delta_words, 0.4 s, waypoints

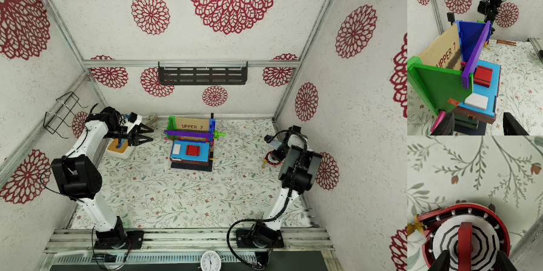R 416 829 541, 0 96 29, 76 -19 62, 43. L -246 597 502, 95 29 12, 12 0 -99, 47. Camera 879, 0 77 64, 100 0 0

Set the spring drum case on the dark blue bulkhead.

R left 5 down 6 near 1 tipleft 1 open 1 L right 0 tipaway 0 close 1
